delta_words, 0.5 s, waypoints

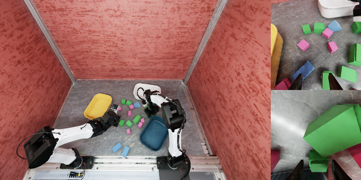R 136 882 448, 7 99 -10, 81 0 58, 50. L -134 800 401, 28 64 71, 93 0 -36, 46. Camera 906, 0 78 63, 100 0 0

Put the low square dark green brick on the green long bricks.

R down 6 away 2 tipaway 1 tipleft 1 close 1 L right 0 tipaway 0 close 1
